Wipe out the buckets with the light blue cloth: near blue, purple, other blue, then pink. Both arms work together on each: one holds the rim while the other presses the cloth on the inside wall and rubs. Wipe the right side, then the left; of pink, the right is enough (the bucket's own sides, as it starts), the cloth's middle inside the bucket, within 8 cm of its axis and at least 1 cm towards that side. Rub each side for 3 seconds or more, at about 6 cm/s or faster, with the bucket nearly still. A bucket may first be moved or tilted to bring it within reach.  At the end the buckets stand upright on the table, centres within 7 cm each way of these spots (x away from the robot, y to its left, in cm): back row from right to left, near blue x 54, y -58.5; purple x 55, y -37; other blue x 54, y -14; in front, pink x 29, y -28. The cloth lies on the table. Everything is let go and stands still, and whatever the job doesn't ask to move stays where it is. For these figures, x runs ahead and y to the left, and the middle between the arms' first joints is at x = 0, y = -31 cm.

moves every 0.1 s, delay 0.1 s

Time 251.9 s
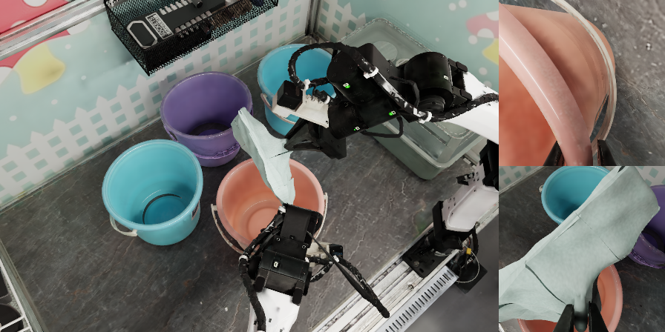C559 R517646354428569505507500600009 L514695323497587550503550413019

hold
R507501504500502500493
R513501507500504500493
R526501513500508500493 L500501500
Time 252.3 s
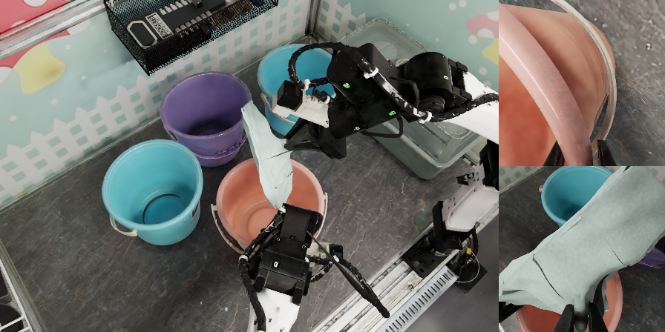C559 R517647354428570505508500600009 L514695323497587550503550413019

R538499520500512501493 L500502500
R543495523501514502493 L500503500
R544494524501515503493 L500503500
R544498523501516501493 L500504500
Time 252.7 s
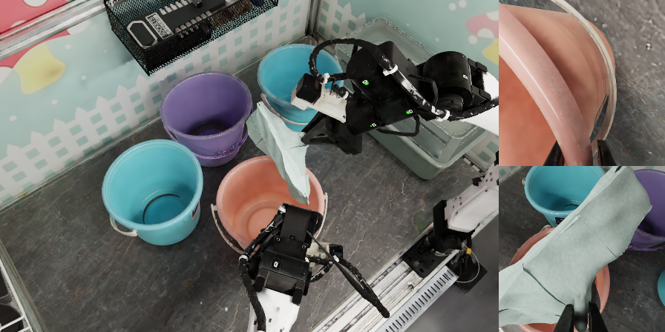C559 R527647359429570513518500598009 L514695323497587550503550413019

R544503524500516500493 L500504500
R532503518500512499493 L500504500
R533503518500512499493 L500504500500500500514
R536504518500513499493 L500504500500500500505
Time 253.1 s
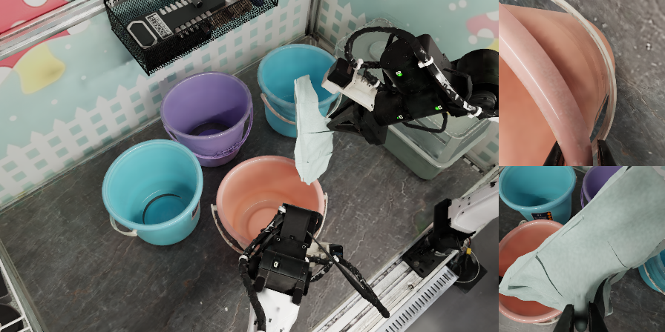C559 R538646365431568523532500595009 L514695323497587550503550413020

R544506522500515499493 L500505499
R535504516500511499493 L499507496498500501495
R535503515500511499493 L498507494497500501518
R535506516499512498493 L498505495497500501519
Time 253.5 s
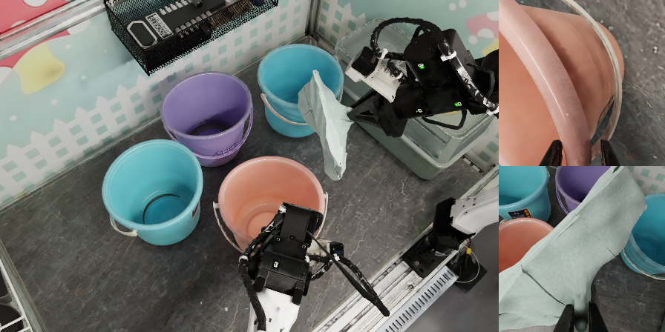C559 R549646371434568532544500590009 L514695324497586552504552415027

R541509520499514498493 L498504495498500501511
R543516519498514496493 L499499494
R541522516497512495493 L499495492
R529522509496507495493 L499492493
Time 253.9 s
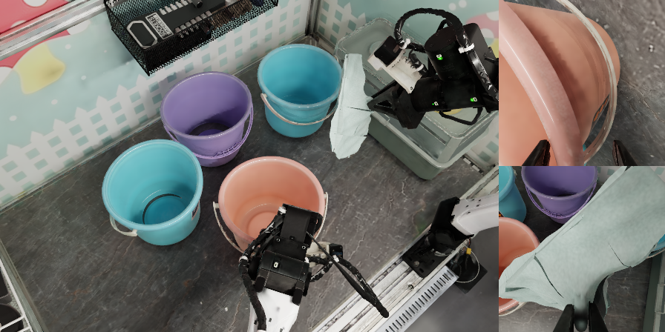C559 R559647378440569541556500583009 L514696324497586551503551414042

R520531504495503493493 L500480491500500500505
R513538500494501492493 L501468488501500499505
R511538499494500492493 L501464488
R507538499494499492493 L494464490502498499500
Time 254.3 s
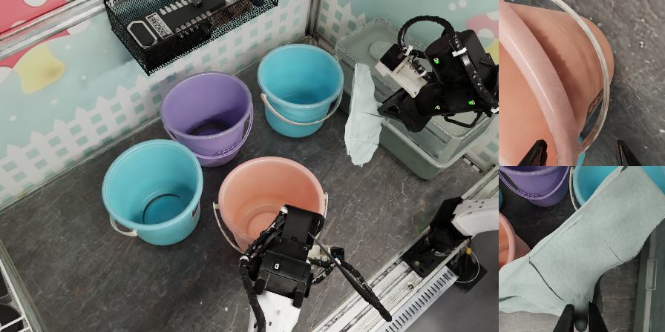C559 R567656382449575542564500577009 L514694321496587548503549413046

R504538499494499493493 L486469491500497500500
R502544498493498492493 L482471492498495500500
R501531498495498495493 L485478494499497500500
R500530499496498495493 L477486499498496501500
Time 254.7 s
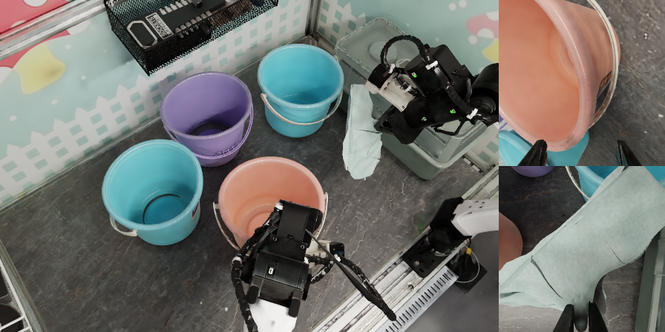C559 R569671381459584535565500576009 L511682319496586551506551414046

R499533500495498495493 L468494503497494501500
R500545499493498492493 L459494508497492500500
R500535499494498494493 L474494507498496499500
R500532499495498494493 L477495508498498498500
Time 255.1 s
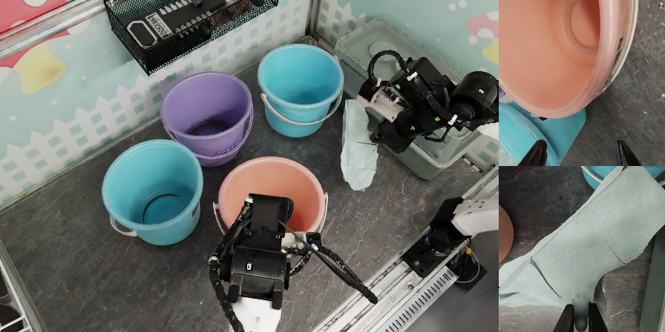C559 R569682381465589530565500576009 L499680320488587548515549414046

R500532499495498495493 L474495509498497498500
R501540498494498493493 L465495512498495498500
R502533498495498494493 L474495510499497498500
R502529497495498495493 L476496510499498498506
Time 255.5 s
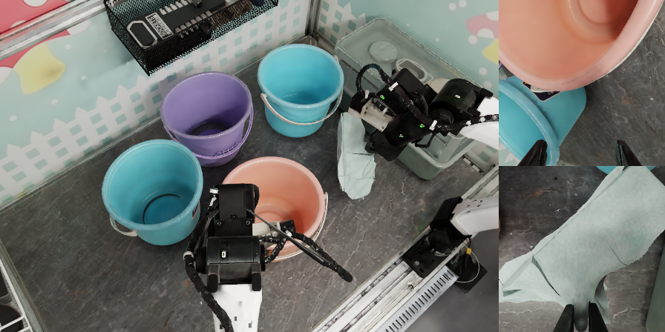C559 R569692381472593525565499576009 L488680322485588545523547415046

R502528497496498496493 L473496511499497498506
R503534496495498495493 L465495514499495498500
R503529496495498496493 L474497511499497498500
R503527495496498496493 L475497511499497498505
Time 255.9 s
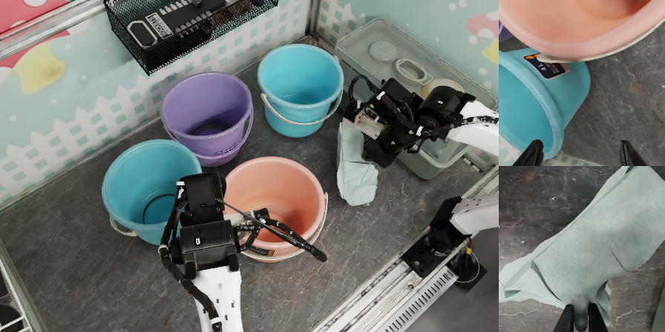C559 R569700381476595521565499576009 L477680325481589541530545416052

R503528494496498496493 L472497512499496497505
R505532493495498495493 L466497514499494497500
R506537492494499494493 L470499512499495498500
R506536493495499495493 L481500508499498498500
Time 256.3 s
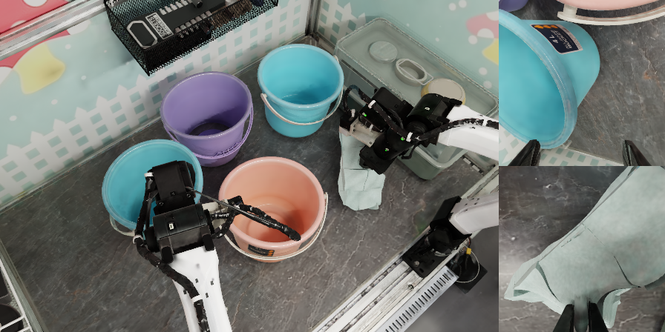C559 R570708381480596518565499576009 L466680328479590538538544419056

R505531493496499496493 L489498506
R504527494496499497493 L495496505
R503522494497499498493 L499496504
R504521494497499497493 L502497503500502498500
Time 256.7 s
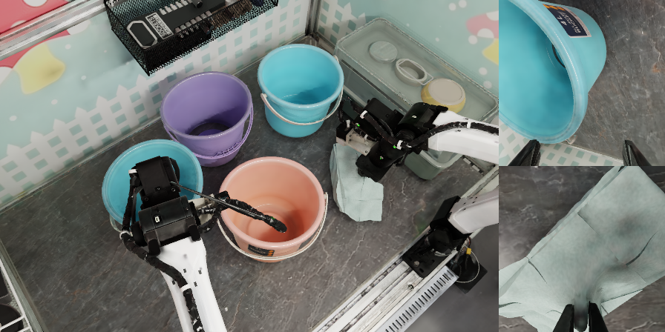C559 R571716380484597515565499576009 L462680329478590537540543419056

R505519493496499497493 L502498503
R505517492496499497493 L502498503
R505515492496499497493 L502499504
R506515491496499497493 L501499503
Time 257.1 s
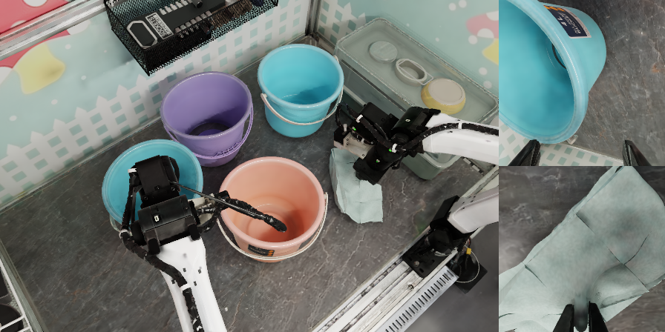C559 R571720380485598514565499576009 L462680329478590537540543419056

R506516491496499497493 L501499502
R507517490496499497493
R507514490496499497518
R506510490496499497518
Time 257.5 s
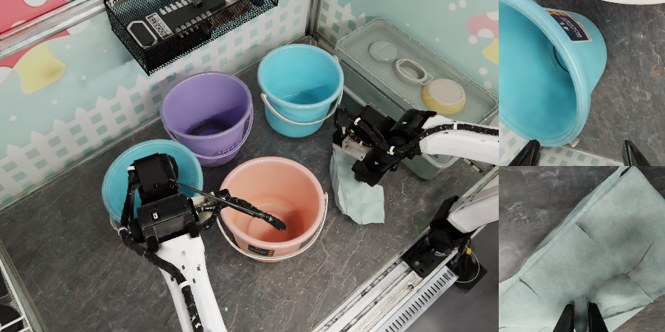C559 R571723380485598514565499576010 L462680330480591537539542419056

R506508491496499497514
R506507491496499498500
R506507491497499498500
R506506491497499498500
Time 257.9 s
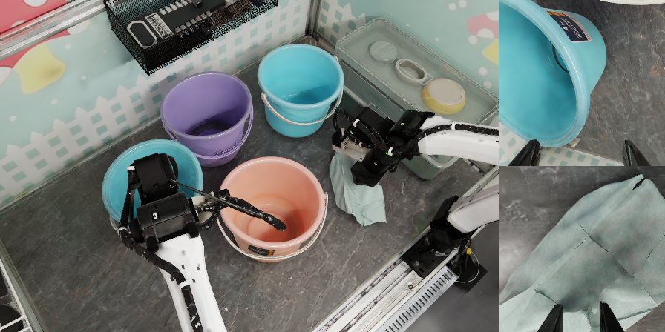C559 R571723380486598513564499577025 L462680330480591537540542418056

R506505492497499498525
R504503495498500499525
R503502496498500499514
R503501497
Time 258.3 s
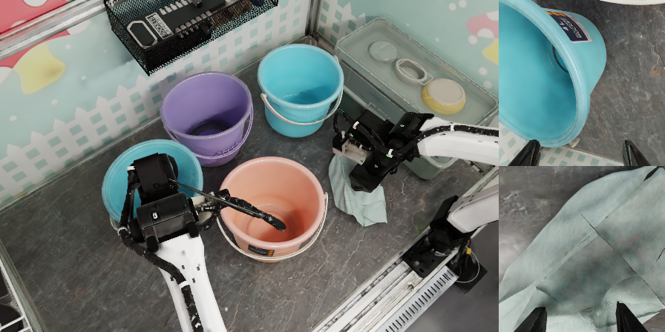C559 R572725378487598511564500577050 L462680330480591537540542418056

R502500498
hold
hold
hold
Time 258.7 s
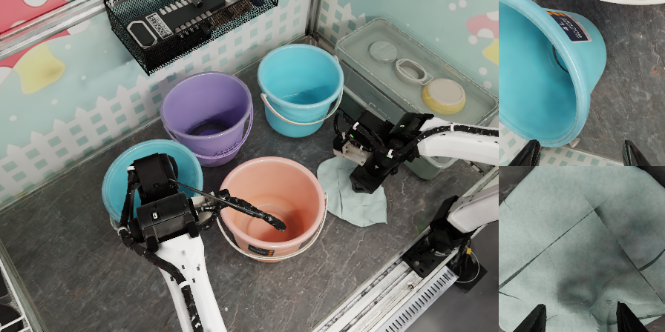C559 R572725378488599510564500577051 L462680330480591537540542418056

hold
hold
hold
R500494501 L499504501
R501489500 L499507502
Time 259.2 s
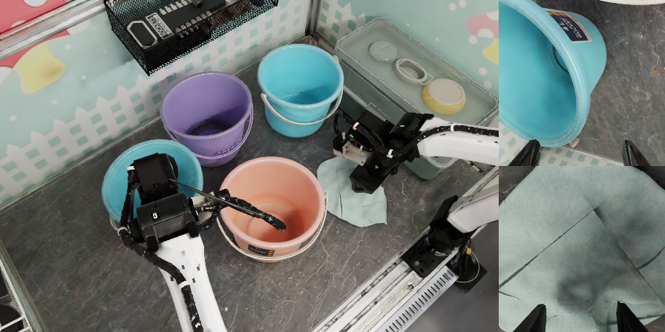C559 R572725378488599510564500577051 L462680330480591537540542418056

R501475499 L497517506500500500495
R500461499 L496527509500500500495
R500451500503500503500 L495533511500500499491
R503450498503500503500 L495532513501500500493
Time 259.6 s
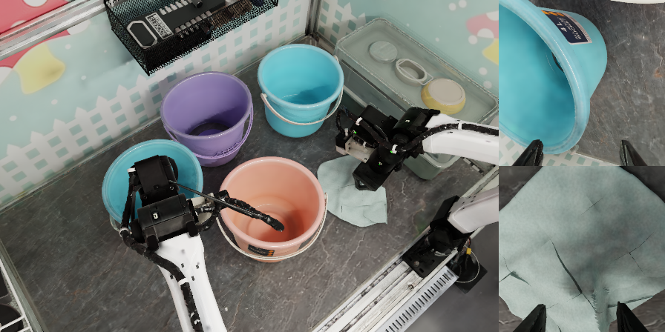C559 R572718377487599510564500577051 L461684331480591537540542418051

R506461496502501502500 L495523512
R508462495503501502500 L497519511502500500494
R509461495504501504500 L497517510502500500494
R508457497506502506500 L497518508
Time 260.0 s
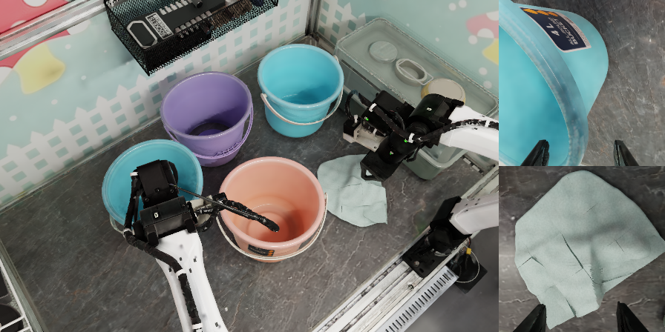C559 R573706376483598513564501577051 L460691334480591537540542419042

R507457498507502507500 L498516506
R507463499506502506500 L499512504
R506469500506502505500 L500509503
R505474501505502504500 L501509501
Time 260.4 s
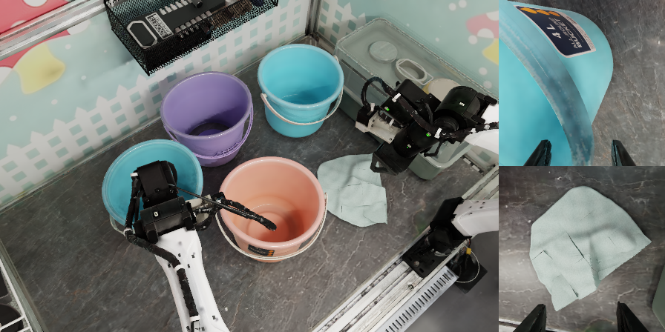C559 R575693375476595519564501577051 L459694336479590538540543419040

R503477502505502504500 L502509500
R502480503505502504500 L502509500
R502482504505502503500 L502509500499500499484
R502483504505502503500 L502509499499500499484
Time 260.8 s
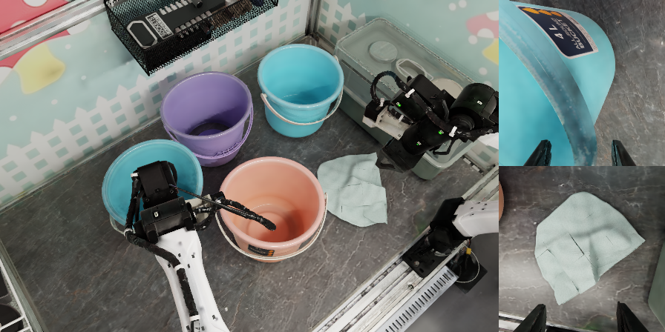C559 R576688374472594522565501576051 L459694336479590538540544419036

R501483505505502503500 L502509499499500499491
R501483505505502503500 L502508499
R500483505505502504500 L502506499
R500486505504502503500 L501503500500500499484
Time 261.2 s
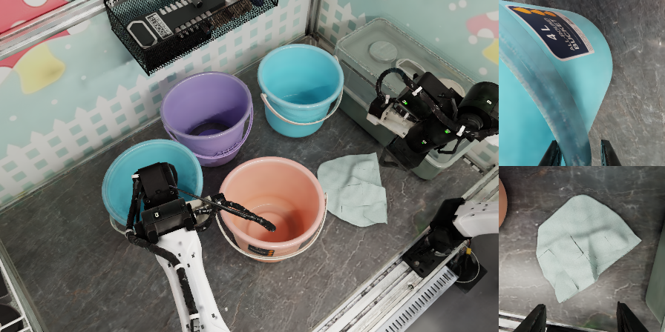C559 R577685373471593523565501576051 L459696336479590538540543419024

R500489505504502503500 L501501500500500499484
R499491506503502502500 L502501499500500499489
R499492506503501502500 L501501499500500499490
R499492506503501502500 L501501499500500499490
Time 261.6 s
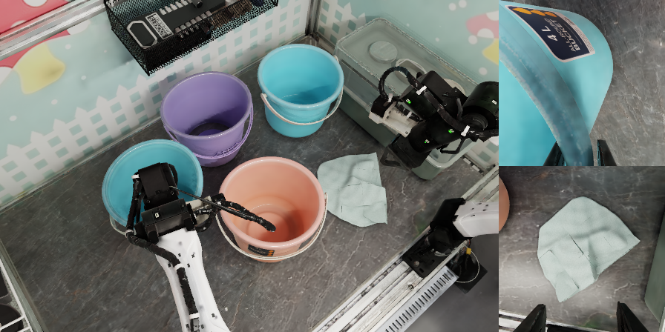C559 R577684373470592524565501576051 L459696336479590538540543419019

R498492506503501502500
R498493505503501502500
R498496504
R499498504
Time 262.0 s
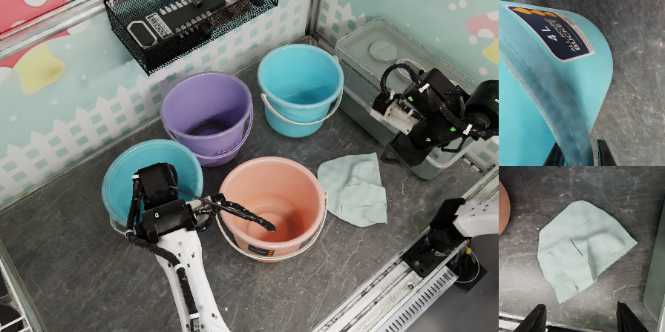C559 R577683374469592526566501575051 L459696336479590538540543419019

R499498503
R499498502
R499499501
hold
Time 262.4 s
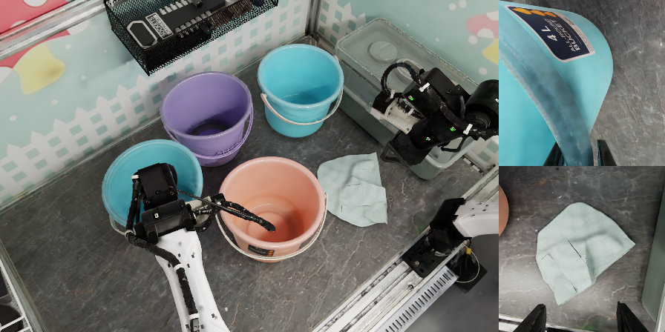C559 R577682374469591527566501575051 L459696336479590538540543419019

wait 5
L500499500
L499498500
L496494502
L493490503
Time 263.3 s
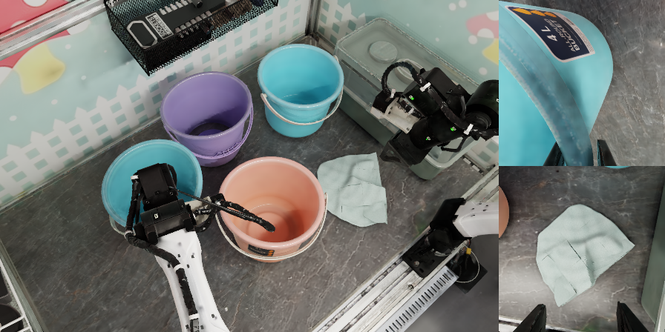C559 R577682375468591527566500575051 L459696336480590538540543419019

L486489506
L481489508
L475491511
L472492511500501504490
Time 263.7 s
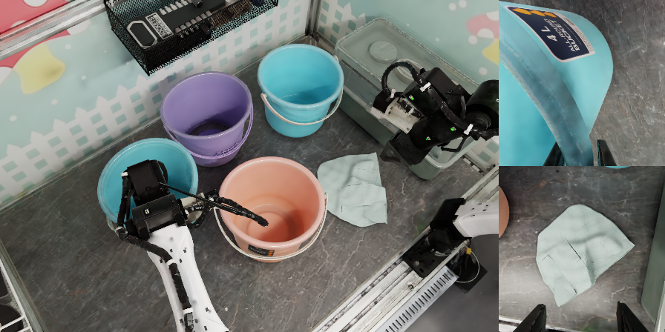C559 R577682375468591527566501575051 L457695337482591538542542419019

L478492509500502504490
L479492508500502504490
L481492508500502504490
L480493509500501504490
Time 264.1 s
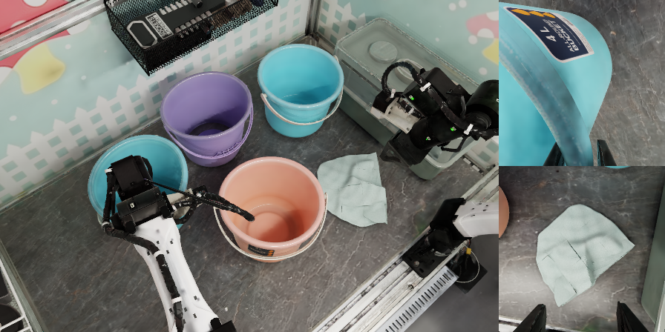C559 R577682375468591527566500575051 L451695339484591537542541419019

L482493508500501505490
L485495506500501505490
L486497505500501505490
L487497505500501505490
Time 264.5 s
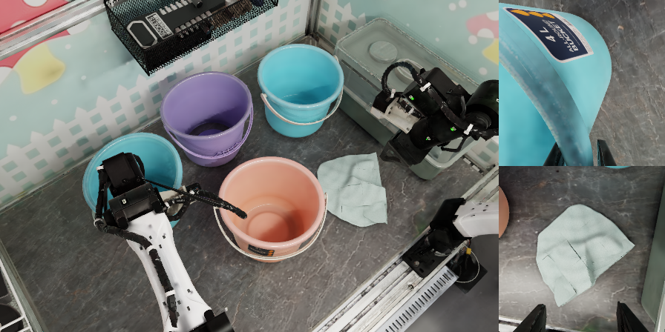C559 R577682375468591527566500575051 L448695341484591537542541419019

L488500505500500504490
L489502505500500504490
L490502504500500504490
L491503504500500504490
